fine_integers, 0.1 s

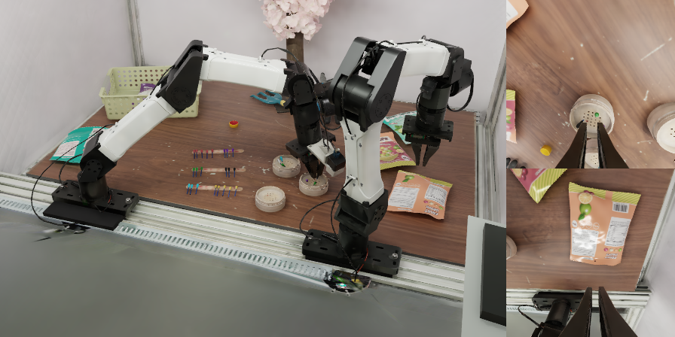R 204 -415 139, 4 1 -100, 1 -100 -1, 11. L 198 -182 63, 5 -20 -98, -74 66 -17, 14. Camera -916 -390 828, 79 26 -56, 31 -95 0
20383,-41479,13939,-31356,-94,-606,1092,19837,-18191,6294,12498,-28274,3157,1366

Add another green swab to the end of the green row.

20384,-41452,13949,-31361,-97,-624,1122,19866,-18207,6094,12821,-28075,3117,1498
